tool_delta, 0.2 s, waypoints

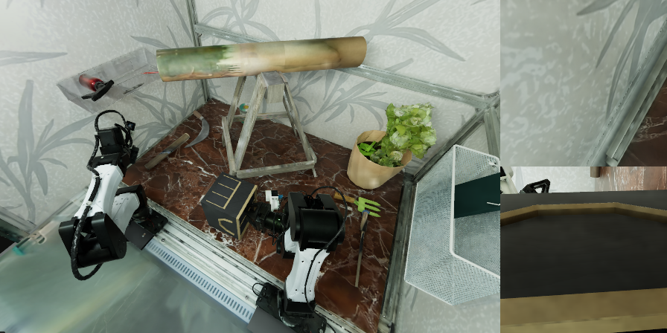R -20 693 356, -90 10 43, 9 99 -5, 39. L -499 631 596, -42 53 74, 84 54 9, 22. Camera 782, 0 78 62, 100 0 0

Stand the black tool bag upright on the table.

R501498500500500499501 L500500500500500500499
